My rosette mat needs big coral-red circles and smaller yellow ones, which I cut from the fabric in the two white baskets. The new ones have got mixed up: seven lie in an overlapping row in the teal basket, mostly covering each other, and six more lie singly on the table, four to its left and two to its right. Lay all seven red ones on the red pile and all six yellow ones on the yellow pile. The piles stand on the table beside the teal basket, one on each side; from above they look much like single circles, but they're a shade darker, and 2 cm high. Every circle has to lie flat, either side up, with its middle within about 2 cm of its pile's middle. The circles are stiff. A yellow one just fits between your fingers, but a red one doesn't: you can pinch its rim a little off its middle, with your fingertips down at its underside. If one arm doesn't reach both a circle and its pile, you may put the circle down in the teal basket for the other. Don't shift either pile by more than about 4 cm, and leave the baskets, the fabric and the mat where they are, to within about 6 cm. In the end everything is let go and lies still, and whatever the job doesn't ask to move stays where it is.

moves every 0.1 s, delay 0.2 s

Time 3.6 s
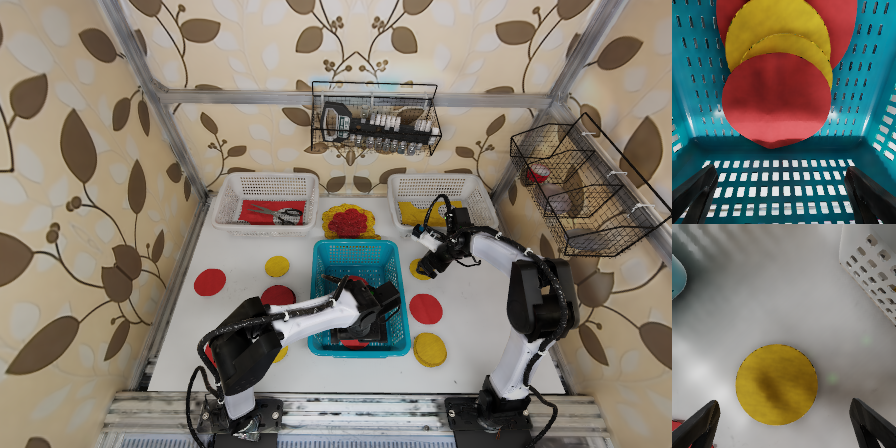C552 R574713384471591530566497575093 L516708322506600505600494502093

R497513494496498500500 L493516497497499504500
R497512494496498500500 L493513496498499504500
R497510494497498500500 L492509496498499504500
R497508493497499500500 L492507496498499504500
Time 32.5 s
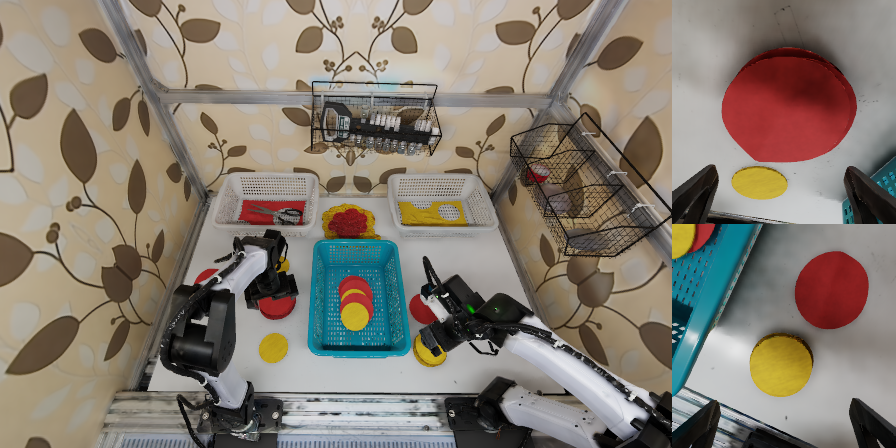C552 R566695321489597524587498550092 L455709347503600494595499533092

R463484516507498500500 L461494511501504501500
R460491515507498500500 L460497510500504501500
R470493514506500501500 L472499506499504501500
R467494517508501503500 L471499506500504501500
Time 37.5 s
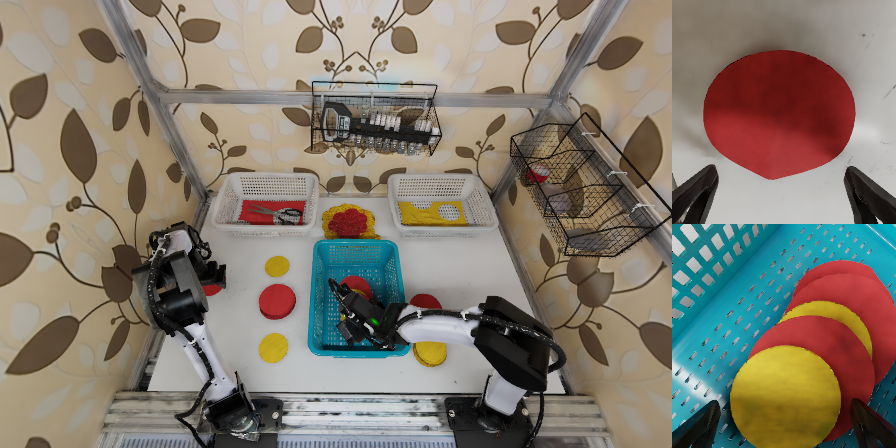C552 R515718340476584549578487561092 L401720362503600495598498518092

R500502503 L499506502
R500501503 L500505501
R500501503 L499503502
R501500503 L500501502
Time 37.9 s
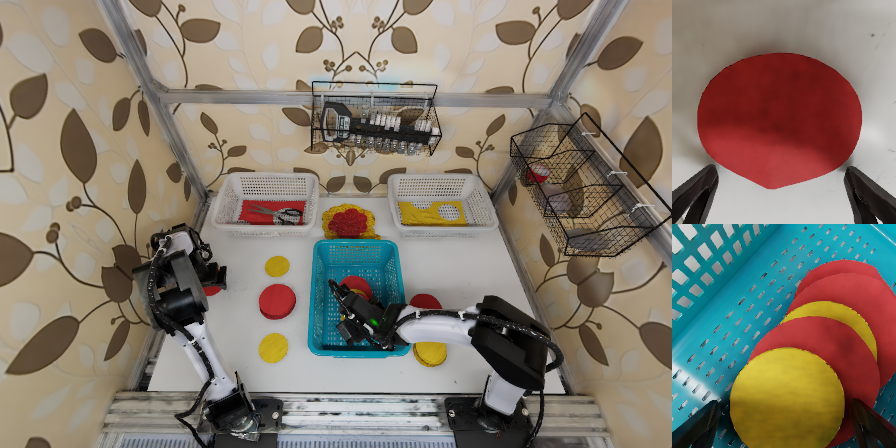C552 R515719340476584549578487561092 L401722362503600495598498517092

R501500503
R501500502
hold
R500500500500501500495 L500500501500500500495
R500500500500501500495 L500500501500500500495
R500500500500500500494 L500500501500500500494
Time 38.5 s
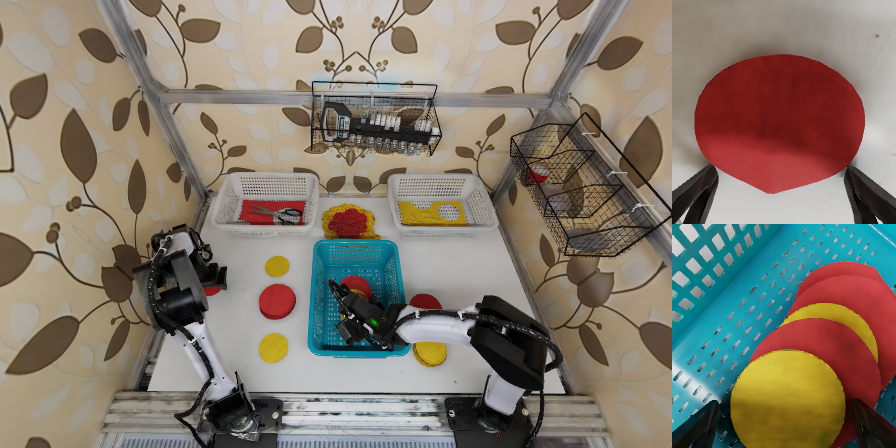C552 R515719340476583549578487561092 L401722362503600495599498517091

R501500501500500500494 L500500501501500500494
R500500500500500500494 L500500501501500500494
R500500500500500500494 L500500501500500500494
R500500500500500500494 L500500501500500500495
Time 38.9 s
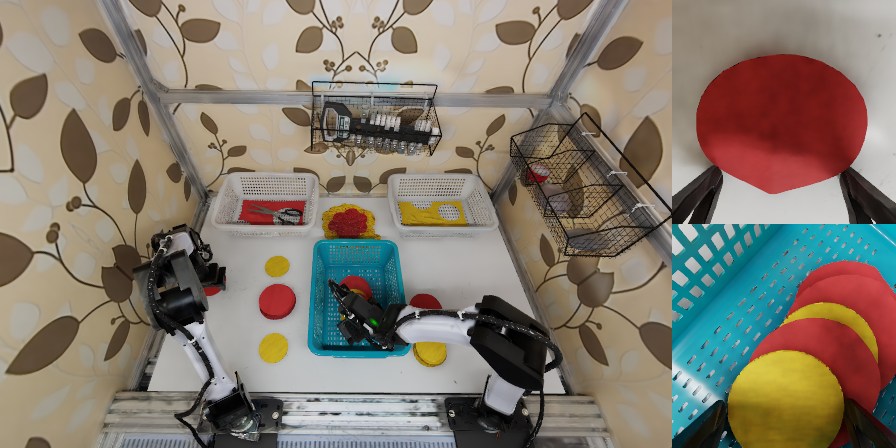C552 R515719340476584549578487561083 L401722362502600495599498517086

R500500500500500500494 L500500501500500500495
R500500500500500500495 L500500501500500500507
R500493499500500500495 L499494501
R500486497500500500507 L500489501
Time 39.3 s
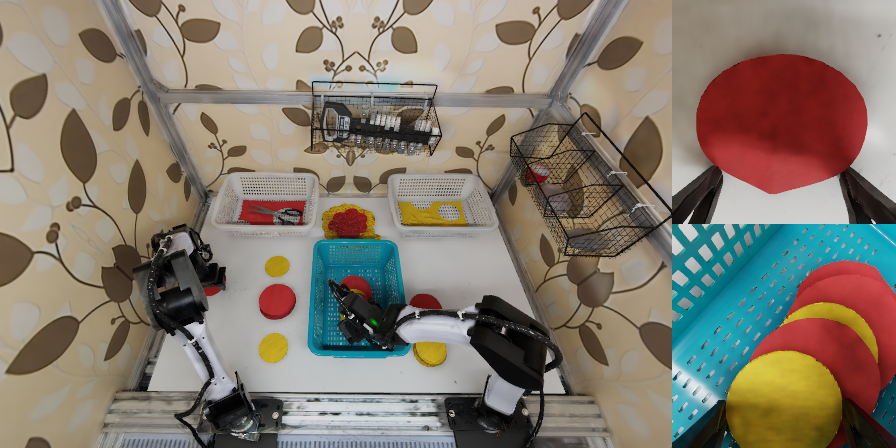C552 R515719340476584549578487561080 L401722362502600495599498517086

R505466495498500499500 L508477499
R510447493497501498500 L516466497
R515436494496501500500 L525462494
R518436494496501501500 L531457493
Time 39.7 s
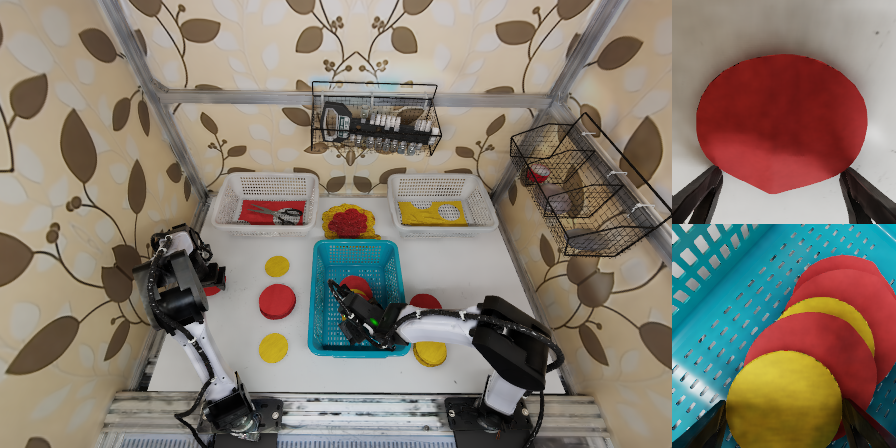C552 R516717340478585548578485561081 L401722361503600494599498517086

R524451492494501499500 L531460492503498501500
R532463489493501496500 L535470487501497500500
R535467487492500496500 L538479484500496499500
R535466487493499498500 L539483483500496499500
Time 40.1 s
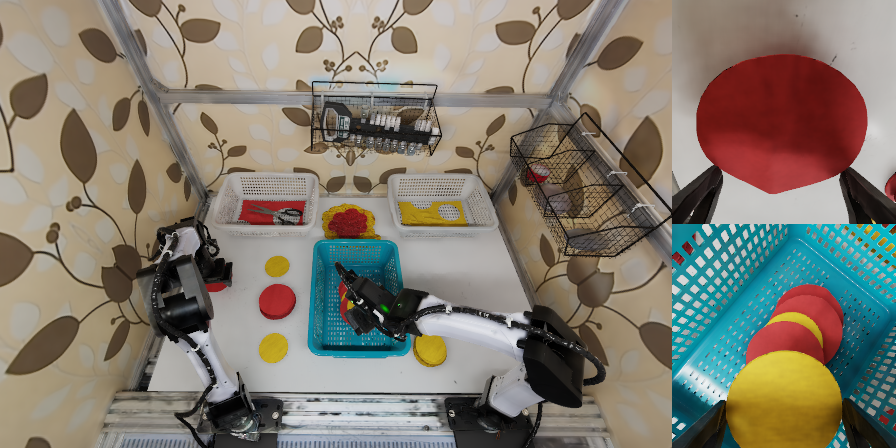C552 R520700340478585548579488560081 L410713361502600495599499515086

R537466486494499499500 L541483484501496500500
R539468485495498500500 L541482487502496500500
R539474483494498500500 L539483488502496500500
R541481481494498500500 L539484488502496499500
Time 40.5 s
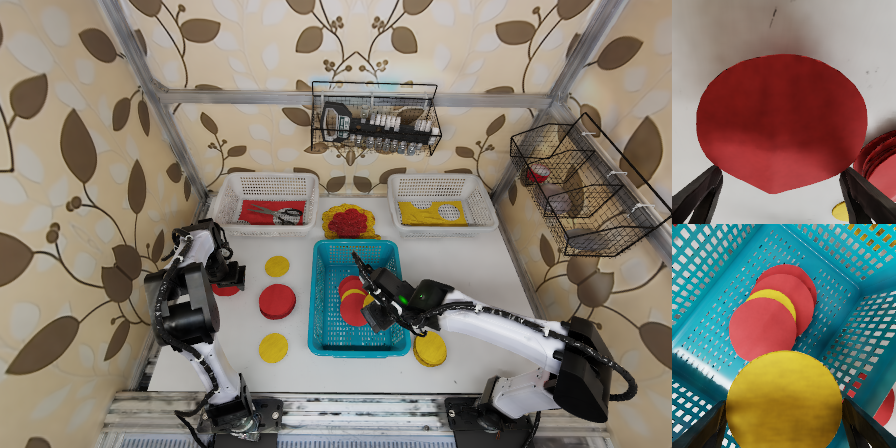C552 R531692337481588543580488559081 L421710356502600493599499515086

R544489477493498499500 L539485486502495499500
R543495475493497498500 L538485486502495499500
R543499474494497499500 L537486487502495499500
R542502474494497500500 L536488488502495499500
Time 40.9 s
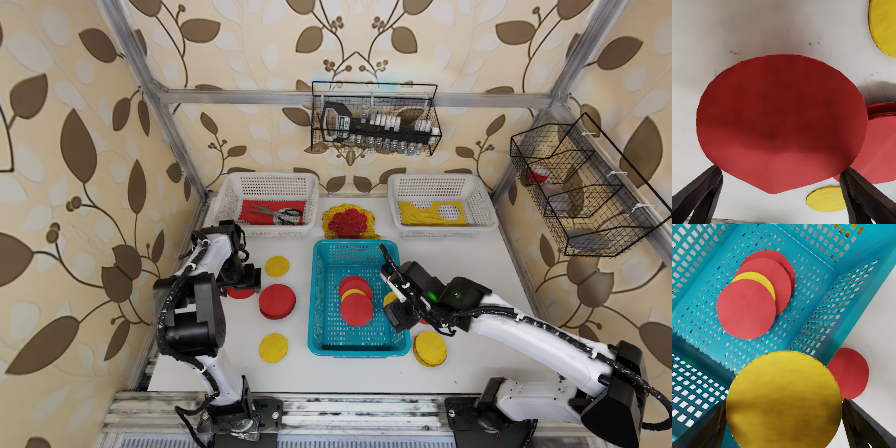C552 R543685334481589541581491558081 L433708353501600494599500515086

R541504474494497500500 L533490487501495499500
R538509474495497500500 L530492488501495499500
R535515473495496501500 L527493489501495499500
R531519473495496501500 L524494489502495499500
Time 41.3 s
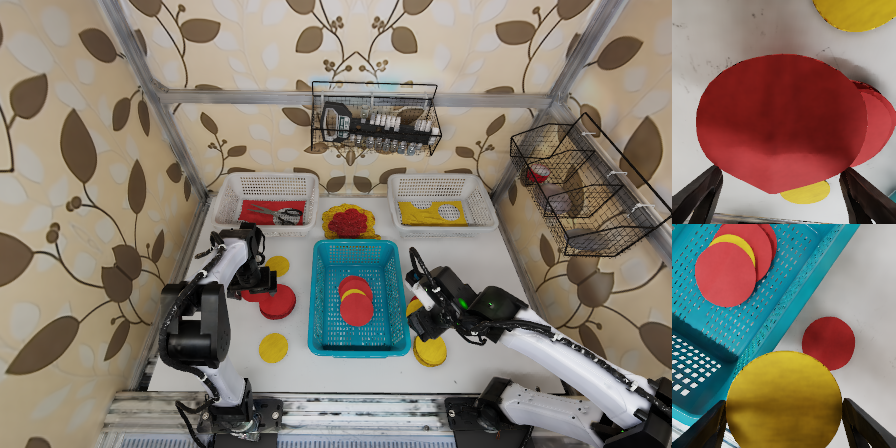C552 R556686329482591538582492557081 L443707350501600494599500516086

R521526477495496502500 L522495490502496499500
R510533481496496502500 L521497492503496499500
R502531485497496503500 L516496496503496499500
R496527492499497504500 L514499497503497499500
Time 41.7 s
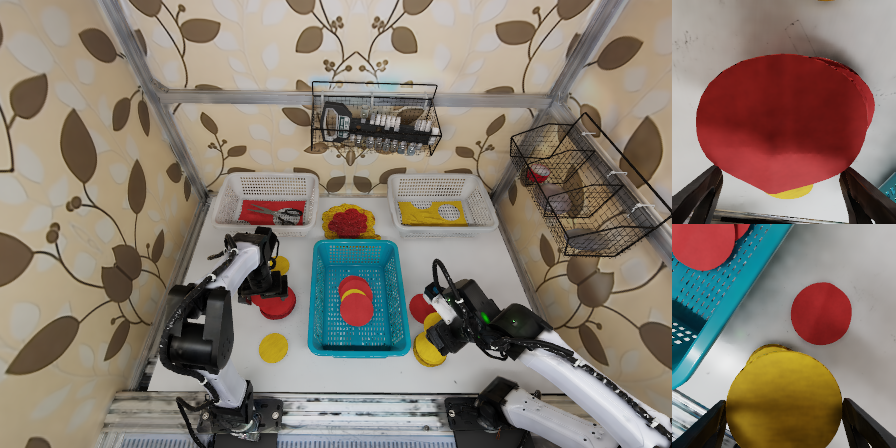C552 R568694322483592535582494557081 L452708347500600493599501517086

R491520498502498506500 L511500498503497498500
R490514501502498506500 L509500497503497498500
R490512501502499505500 L506501498503497499500
R490509502502499505500 L505501499503498499500
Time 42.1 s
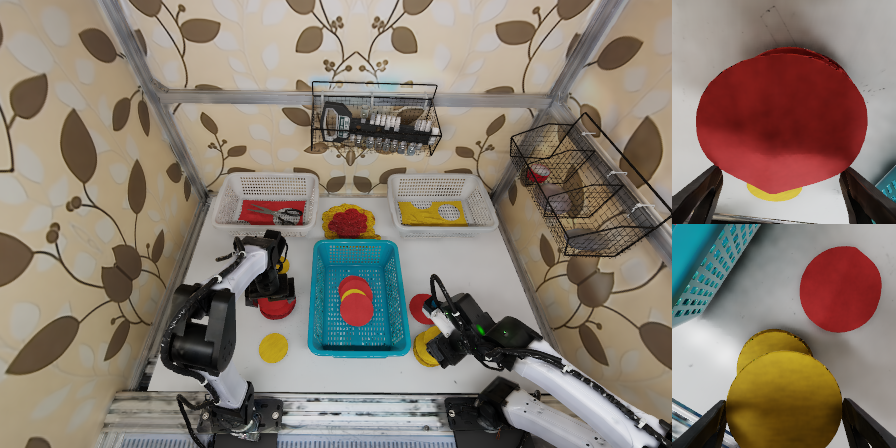C552 R569705318483594531581495558081 L456710346501600493598501518086

R491508501502499505500 L504500500503499499500
R493507500501499504500 L503500500
R493505501501499504500 L503500500
R494505500501499504500 L502500499
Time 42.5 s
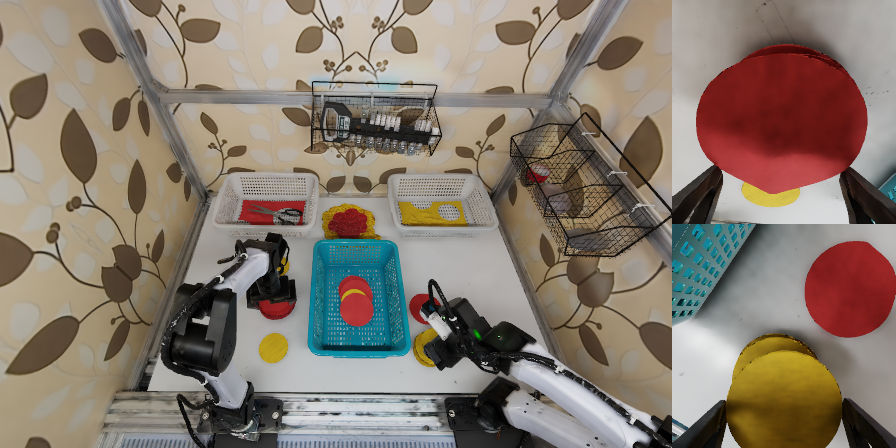C552 R569709319482593533581495558081 L456712346501600494598500519085

R494505499500499504500 L502501498
R495505499500499503500 L502501498
R494504499500499503500 L502501498
R495503499500499503500 L502501498
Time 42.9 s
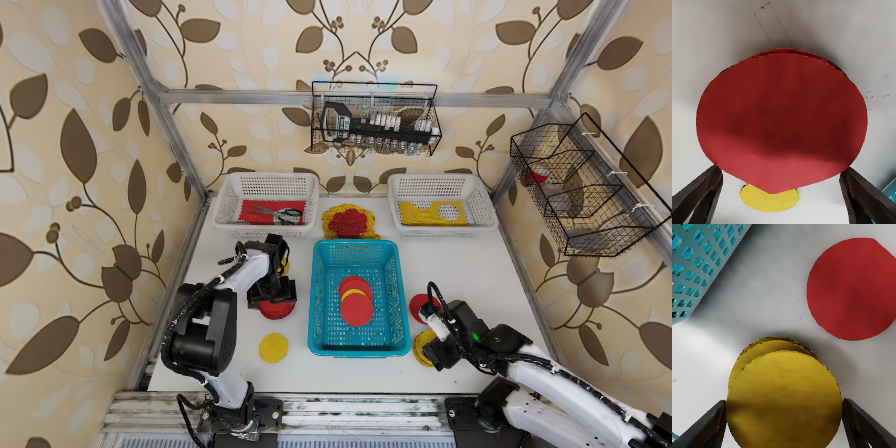C552 R568712319481592533581496558081 L457713346501600495598500519085

R495502499500499503500 L502501498
R495501499500499503500 L502501497
R495500499500499503500 L502500498
R496499498500499503500 L502499497
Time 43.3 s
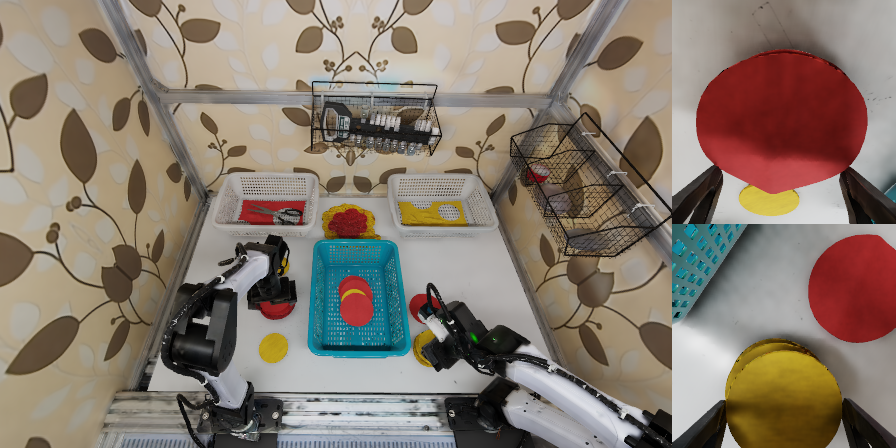C552 R568713319481592534581496558081 L457714346501600496598499519085

R496499498500499503500 L502499497
R496499497 L502499497
R496499497 L502499497
R497499497 L502499498
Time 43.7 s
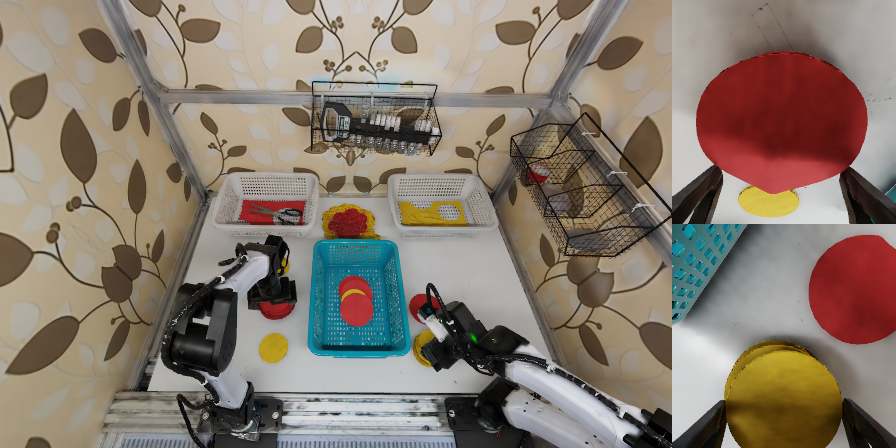C552 R568714319481592534581496558081 L457714346501600496598499519085

R497498498 L501498498
R498499499 L501498499
L501498499
L501498500
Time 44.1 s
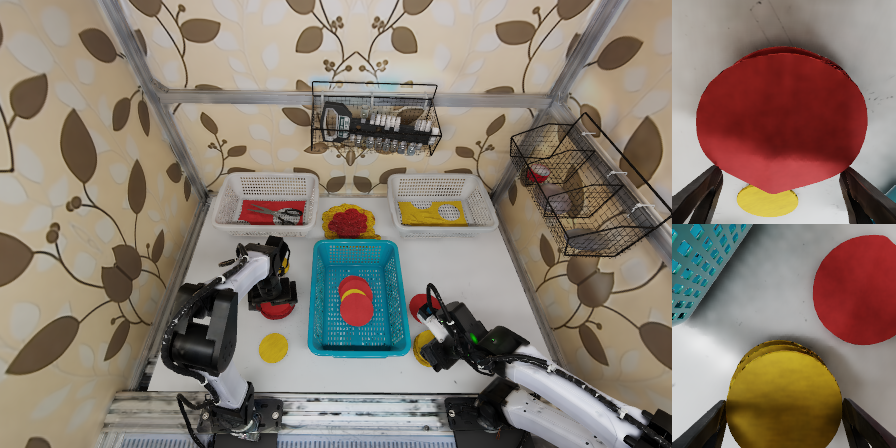C552 R567714319479592533581497559081 L457714346501600495598499520085

L500498500
L500498500
L500498500
L500498500
L499498500
hold
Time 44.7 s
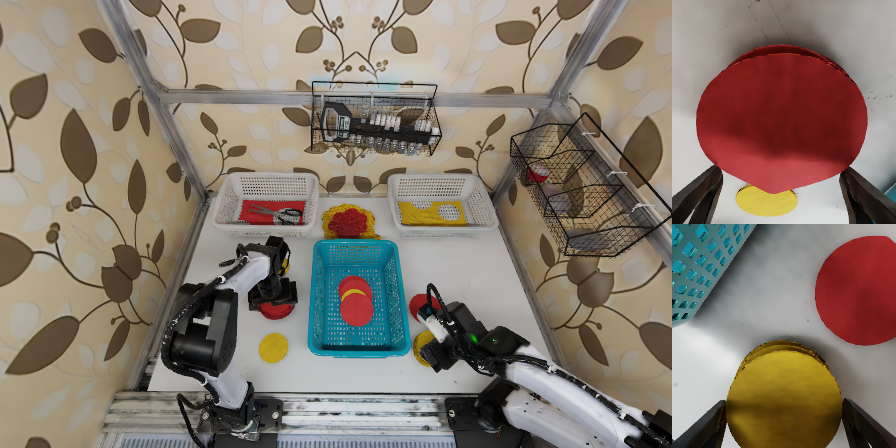C552 R567714319478592533581498559081 L457714345502600496598499520085

hold
hold
hold
R500499500500500500514 L500500500500500500514
R500499500500500500513 L500499500500500500508
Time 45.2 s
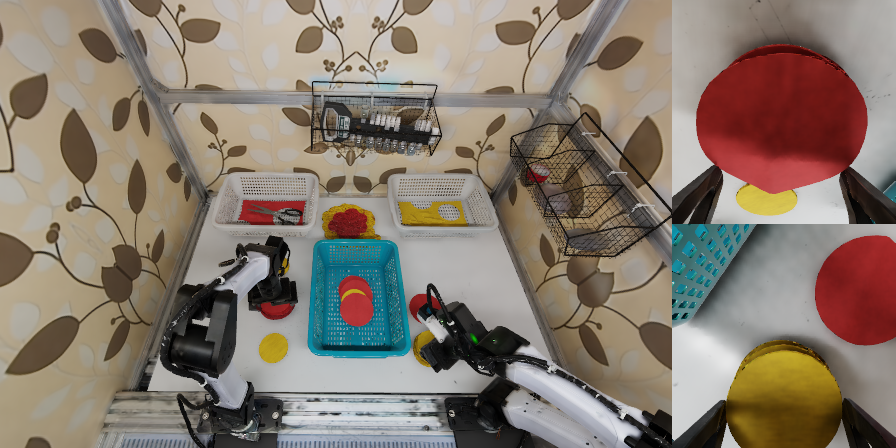C552 R567714319478592533581498559081 L457714345502600496598499520085

R500499500500500500508 L500499500500500500505
L500498500
L500494500
L500489501
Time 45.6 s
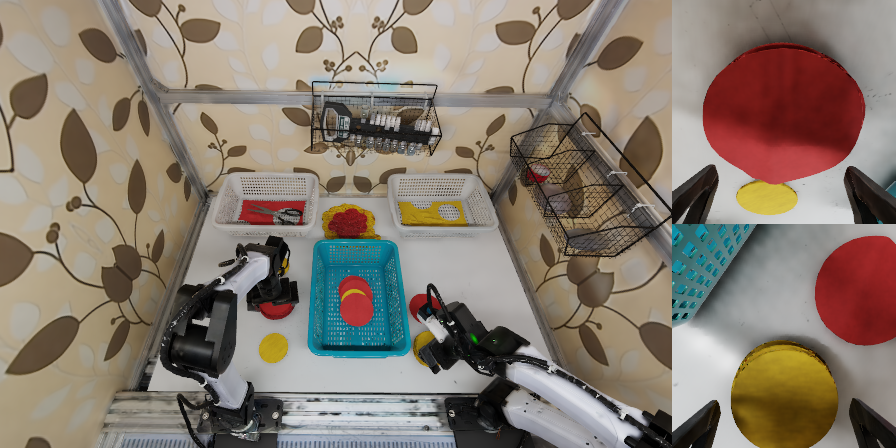C552 R567714319478592533581498559092 L457714345502600496598499520092

L501481502
L501474504
R500499500 L507464504503503499500
R500498500 L512458501504506499500
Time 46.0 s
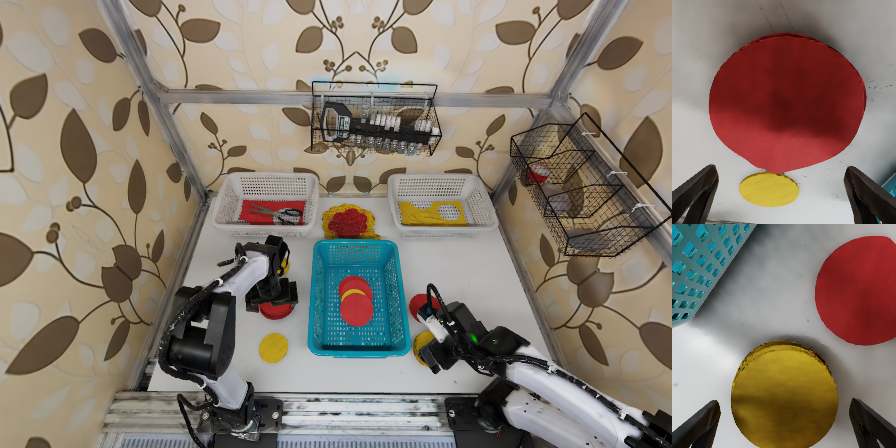C552 R567714319478592533581498559092 L457711344501600494598500520092

L516454498504509499500
L511468498502507500500
R500498501 L516473497502508500500
R499498501 L522476496502510501500
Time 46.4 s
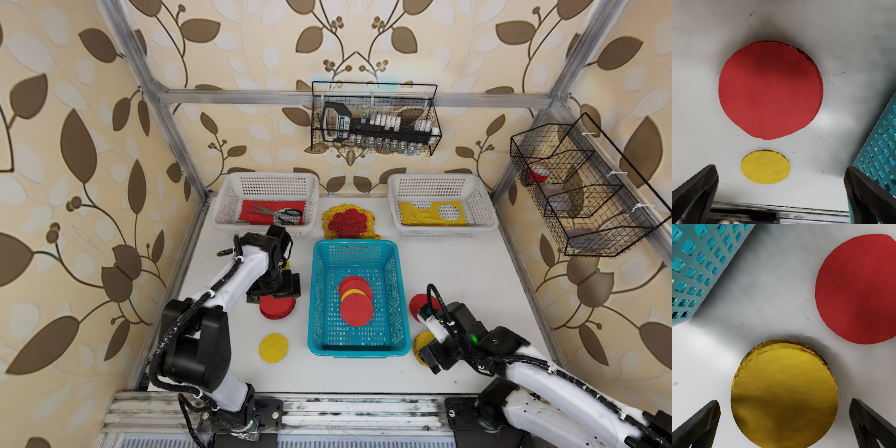C552 R567714318479592533581498559092 L461699345503600500599497514092

R499497501 L529471497503512500500
R499496501 L537472500506514500500
R499495501 L539478500506513500500
R499496501 L540484499505513502500
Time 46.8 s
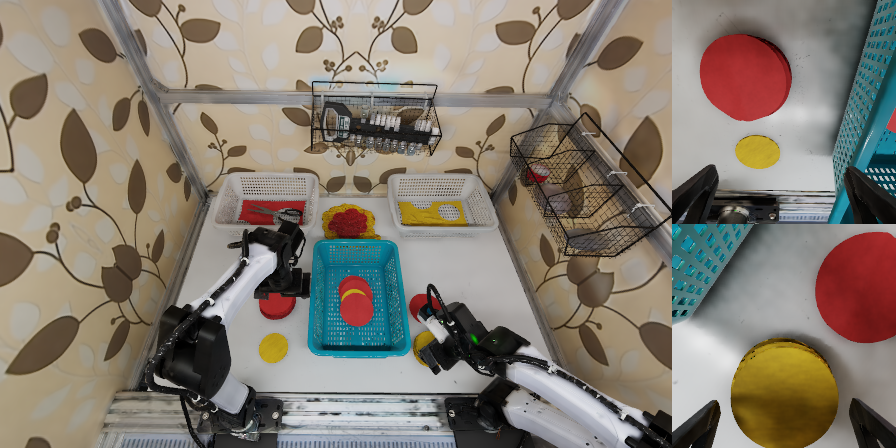C552 R567714318479592532581498559092 L469691343503600501600497502092

R500497500 L541491501505513503500
R500497500 L541497504506512503500
R500497500 L542504505505512504500
R500496501 L541511506505512504500
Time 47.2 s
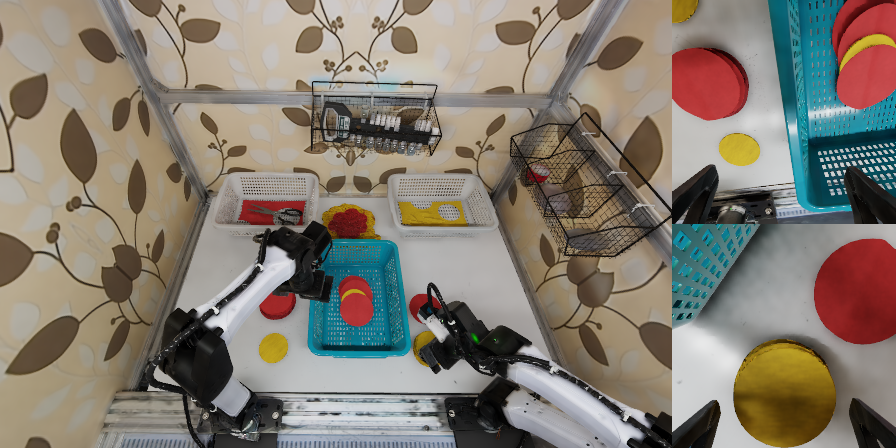C552 R567712318478592533581498559092 L483686340505600506599496483092

R500496500 L543514508505512503500
R500496500 L543517508506512503500
R500496500 L540523509506512503500
R500495500 L538528510506511502500
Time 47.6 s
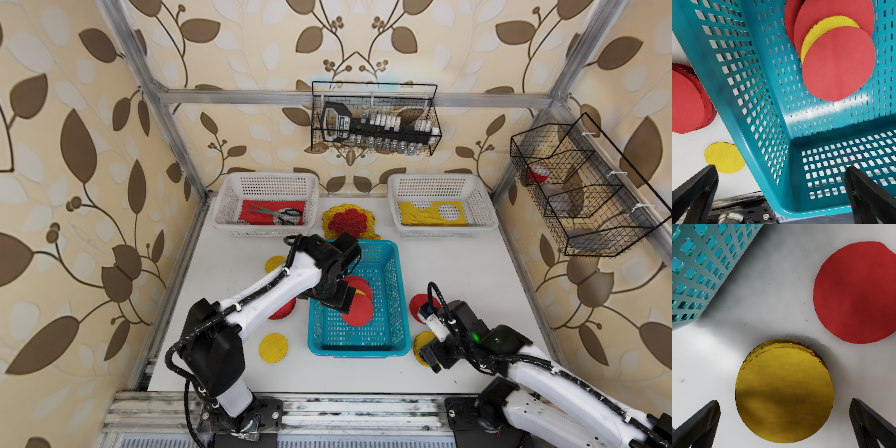C552 R567711319478592533581498559092 L496689337502600506595500468092

R500494500 L535532510506511502500
R500495500 L525525511505508501500
R500496500 L517529511504507502500
R500497500 L511530510503506502500
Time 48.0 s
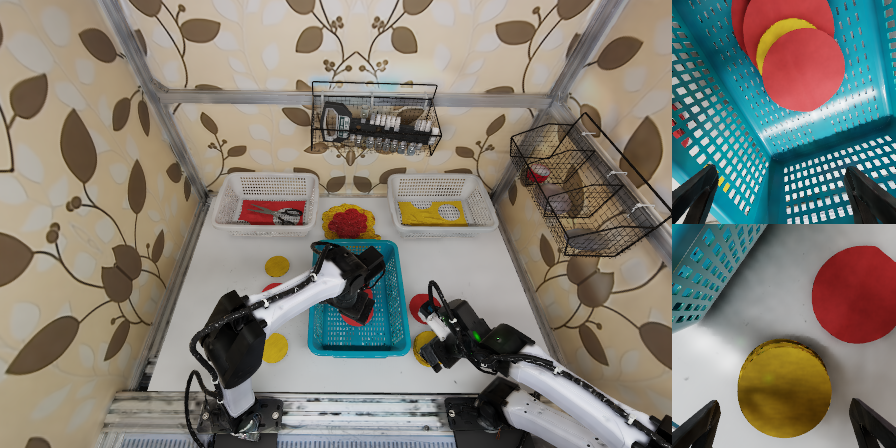C552 R567710319478592533581498559092 L507696336501600509590503456092

R500497500 L509533509502506503500
R500497500 L509532509502505503500
R500497500 L509527509502505502500
R500497500 L509522508502504501500
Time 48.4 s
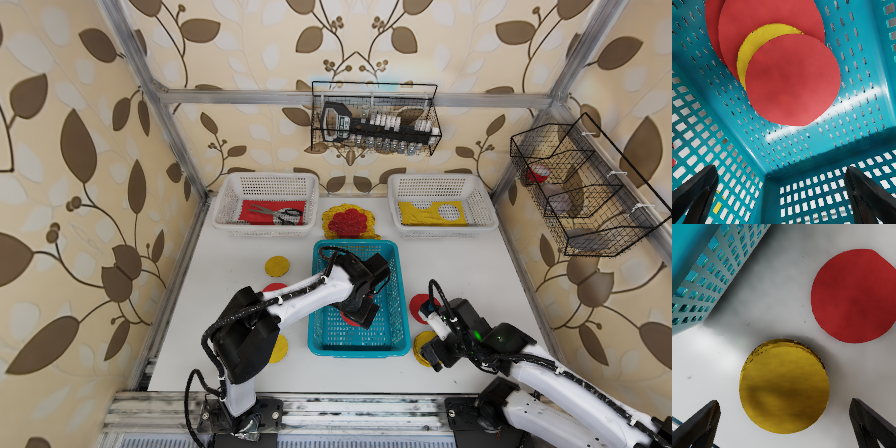C552 R567709319478592533581498559092 L510703336500600509587504451092

R500498500 L507519507502504501500
R500497500 L505519507502503502500
R500496500 L503520506502502502500
R500495500 L502520506502501502500
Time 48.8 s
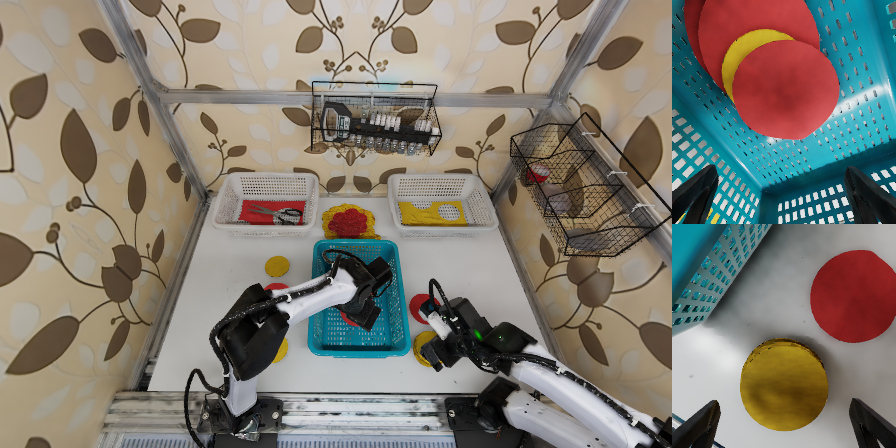C552 R567708319478592533581498559092 L512707337501600510586504448092

R500495500 L502520506
R500497500 L502516507
L502514507
L501512506
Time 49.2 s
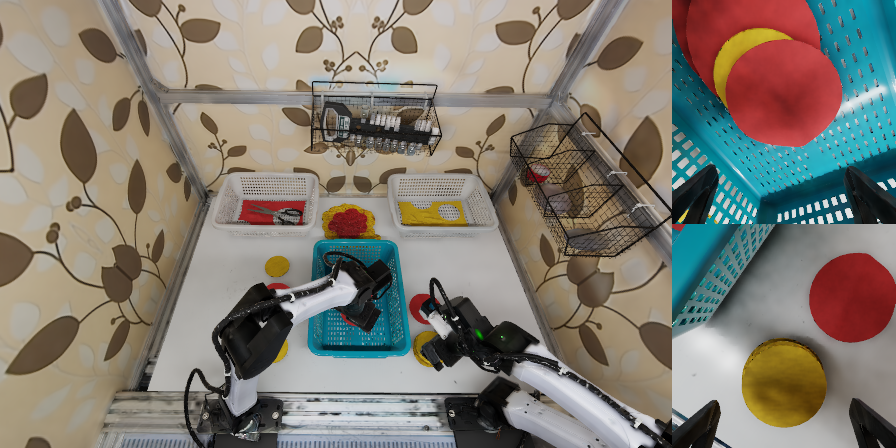C552 R567707319478592533581498559092 L512710337501599510585504448092

L501511505
L500511504501501503500
L500511504500501503500
L500510504
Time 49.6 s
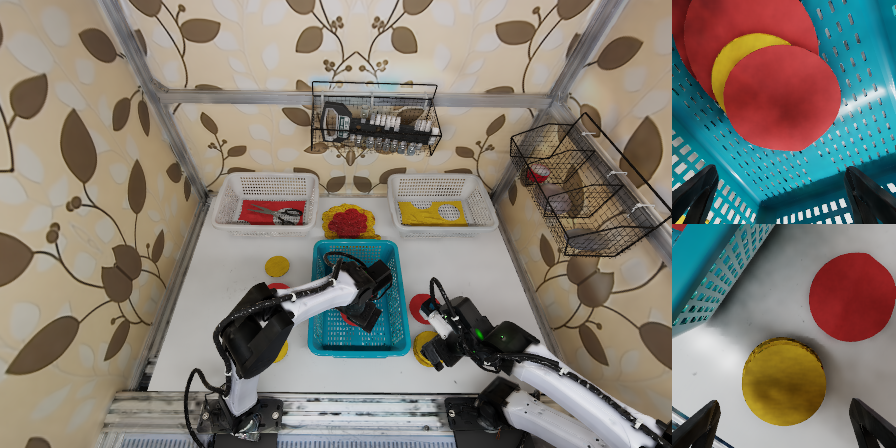C552 R567707319478592533581498559092 L513711338501599511585504448092

L501505503
L501500503
L502498502
L501498501
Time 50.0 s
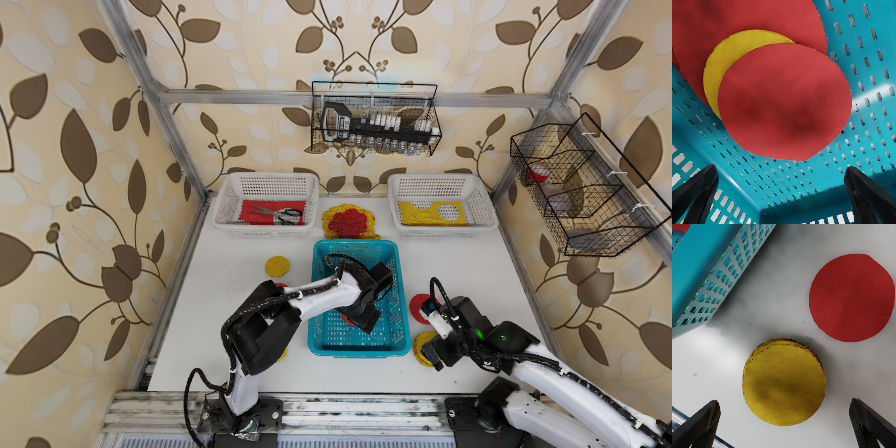C552 R567706319478592533581498559092 L512714338499599510585507447092

L501498501
L501498501
L501498501
L501498500
L501498500
L501498500
L501498501
L501498501
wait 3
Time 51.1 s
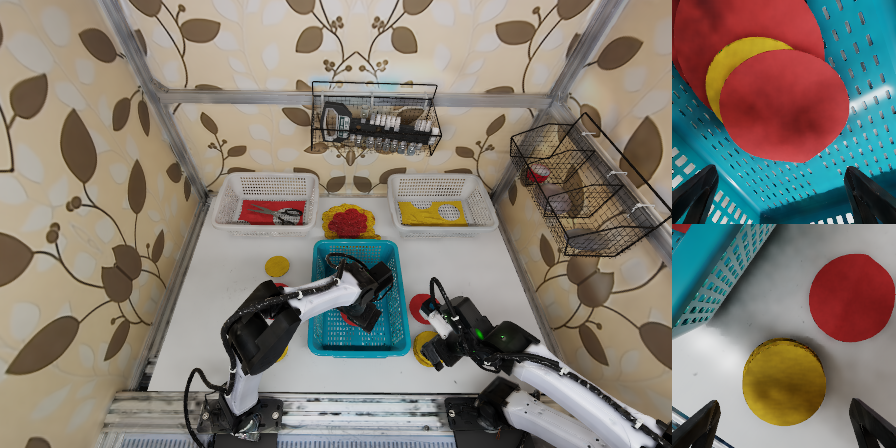C552 R567706319478592533581498559092 L513713339499599511585507447092

L502503499501495499500
L503507499501491498500
L502507499501491499500
L502509498500490499500
L500512497500488500500
L499514497499488500500
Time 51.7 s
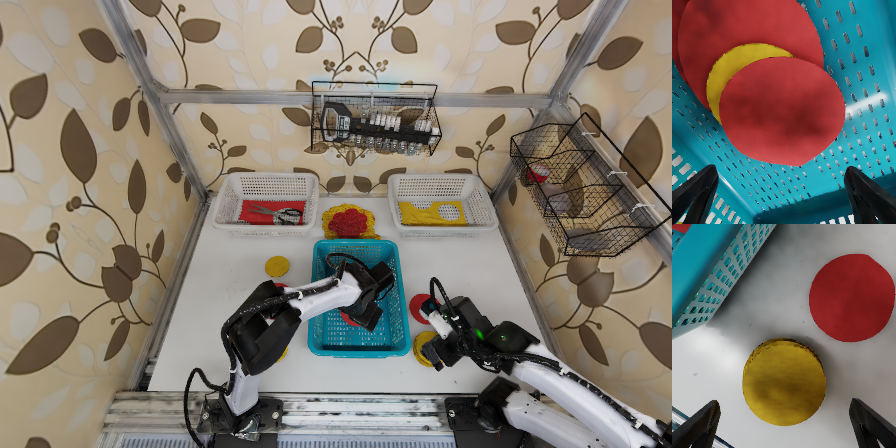C552 R567706319478592533581498559092 L514713339501599512587505452092

L498516498499491501500
L496517498499494501500
L495516497499496502500
L494515497499497502500
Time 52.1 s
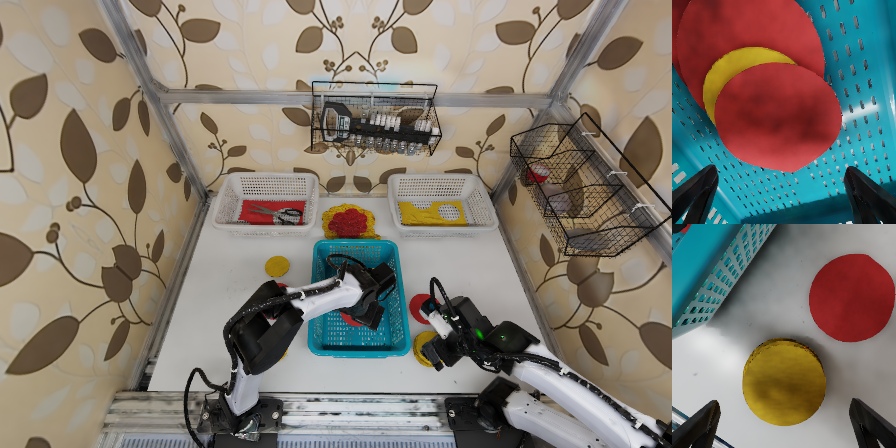C552 R567706319478592533581498559092 L515714340502599513591504458092

L495513497498498502500
L494512497498498503500
L494511496498498503500
L494510496498498502500
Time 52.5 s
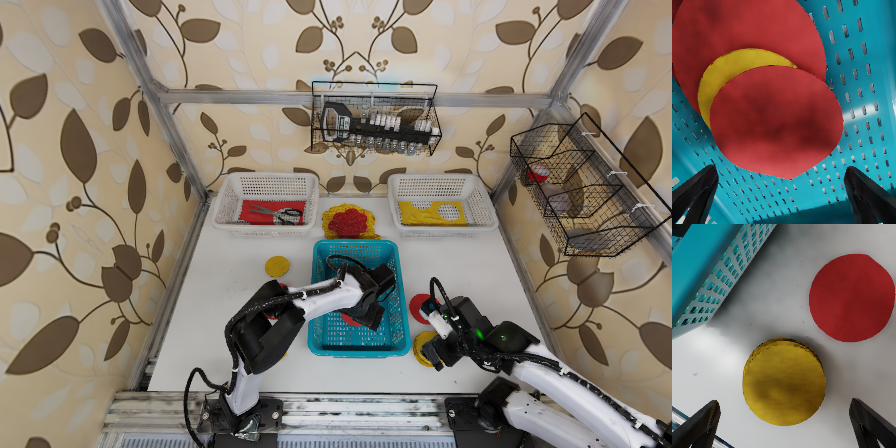C552 R567706319478592533581498559092 L516716340502599513592503460092

L494509496499498502500
L495509496
L497506497
L498503500
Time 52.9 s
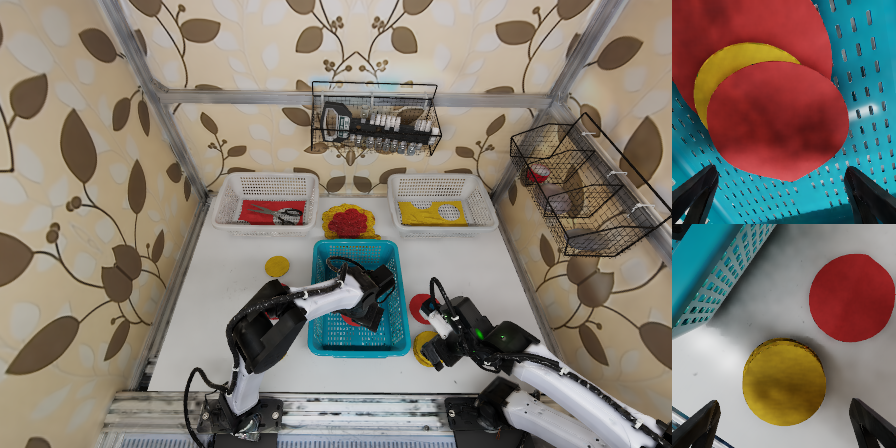C552 R567706319478592533581498559092 L515717339501599512592504461092

hold
hold
hold
hold
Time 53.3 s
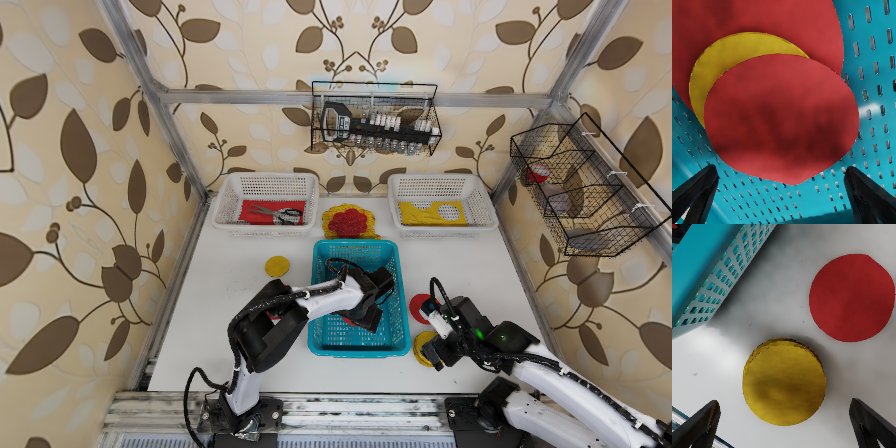C552 R567706319478592533581498559092 L514719339500599512592505462092

L500501501
L501503501
L501505502
L501507501
L500507501
L500506501
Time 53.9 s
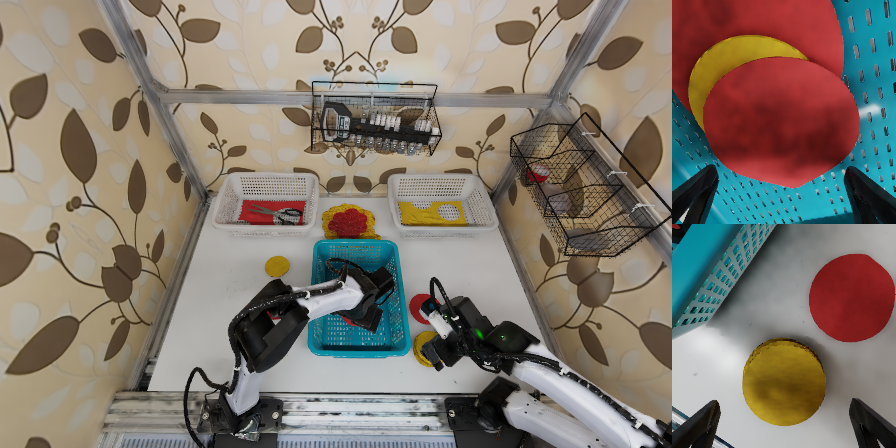C552 R567706319478592533581498559092 L514719339500599513592505462092

L501504501
L501502501
L501502500
L501502500
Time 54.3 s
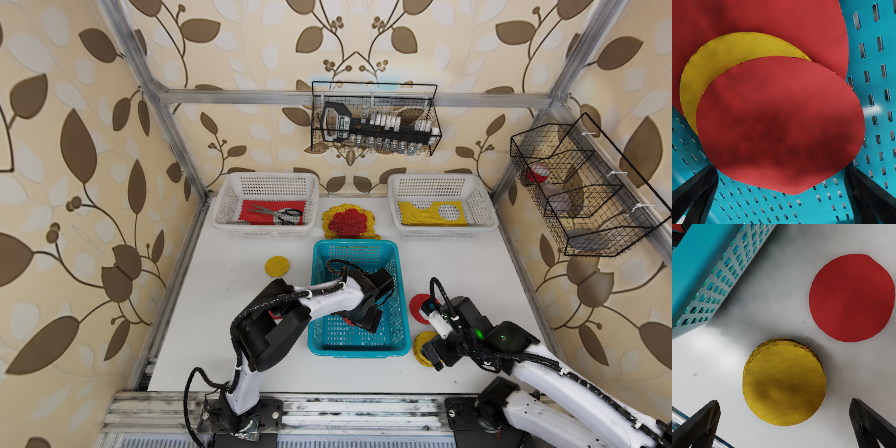C552 R567706319478592533581498559092 L514720339500599512592505462092

L500502500
L500502500
L500502500
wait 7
L500502500499500500495
L500502500499500500495
L500502500500500501494
L499501500500500501494
L498501501500500501495
L498501501500499501495
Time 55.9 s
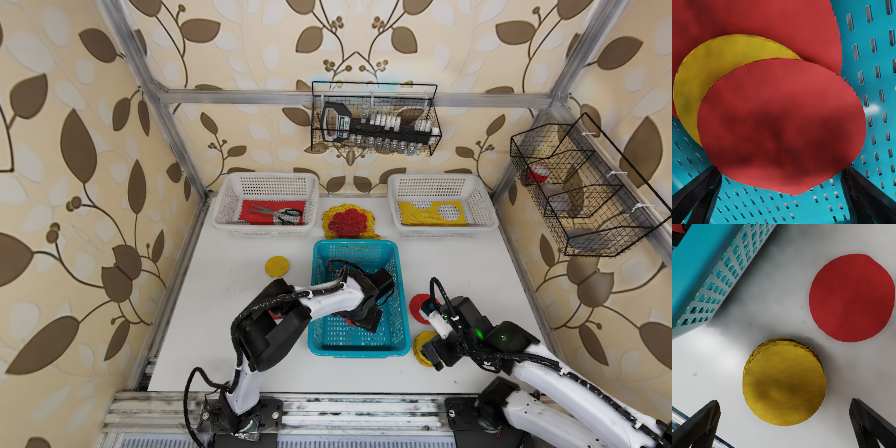C552 R567706319478592533581498559092 L515721339501599512592504461087

L498501501500500501507
L498501501
L498501500
L498501500
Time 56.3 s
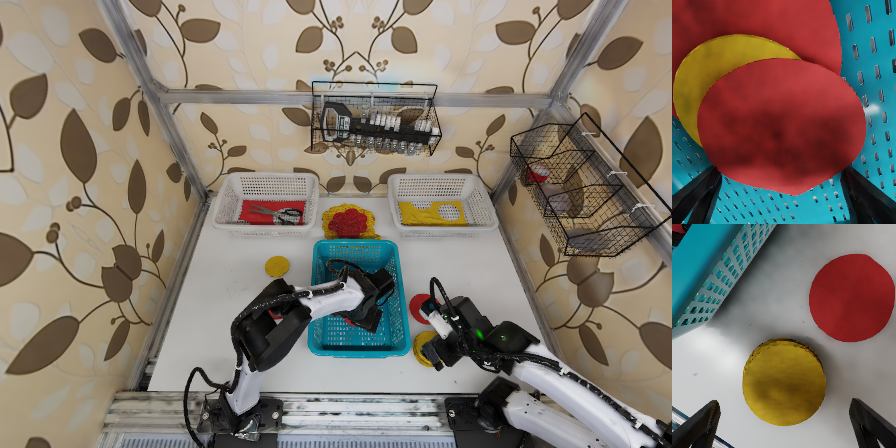C552 R567706319478592533581498559092 L515721339501599512592504461087

R500488504 L498494499
R501476508 L498487498
R500466512 L496465496
R501467510 L494444495
R498479506496499497500 L490431497
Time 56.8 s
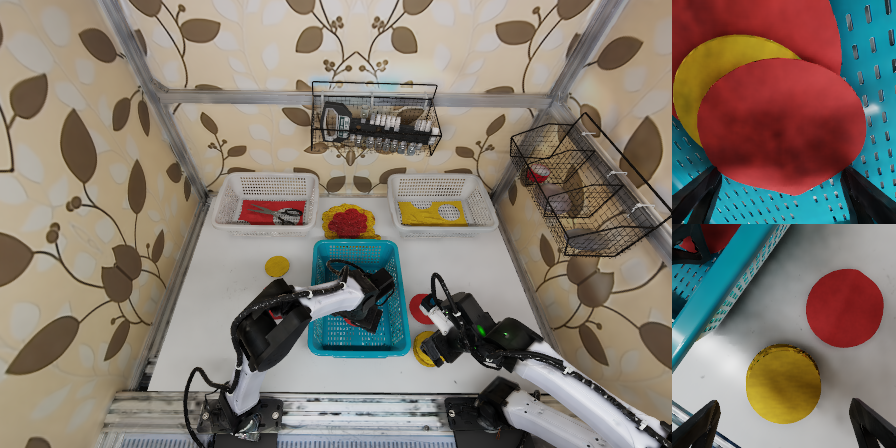C552 R566703320477591535581498559093 L515721339501599512592504461087

R494487503495499497500 L487425498
R491492503496499497500 L482428498501499498500
R488492504497500498500 L472438497
R486491506 L464445499497499500500
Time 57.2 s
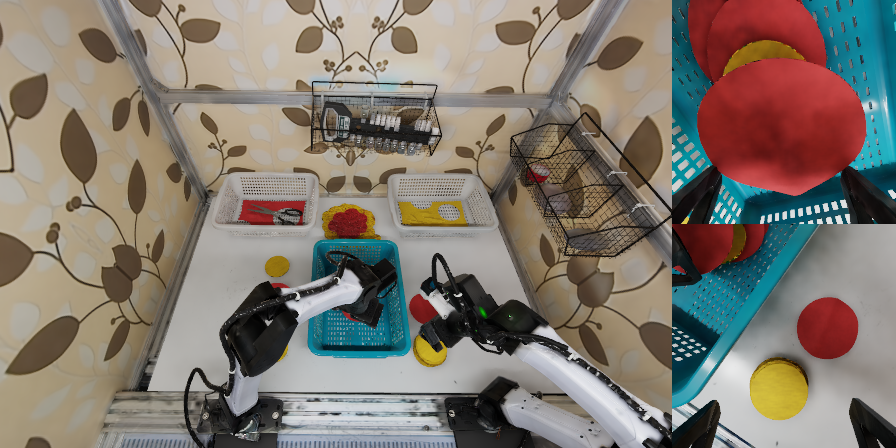C552 R563692326477591535581498559093 L514707339500599512592505461087

R485490508 L460448498496500500500
R485494509498502498500 L459452498496501499500
R483497509498502498500 L457457496496502497500
R483499509499503498500 L455461495496502497500
